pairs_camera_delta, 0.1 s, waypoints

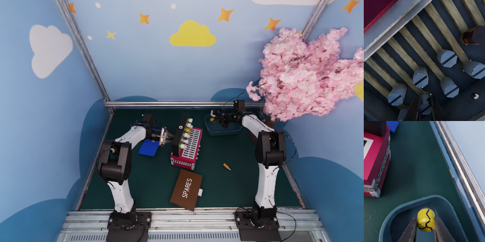R 208 -10 1025, -70 4 71, 25 -92 30, 24. L -25 96 845, 98 18 5, 17 -98 3, 16. Camera 903, 1 -65 -76

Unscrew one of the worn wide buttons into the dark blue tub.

R: position x=+20 y=+10 z=+33 rotation rx=-19.7 ry=+3.6 rz=+5.1 grip=-24 | L: position x=-1 y=+0 z=+0 rotation rx=-0.5 ry=-0.1 rz=+0.0 grip=-8
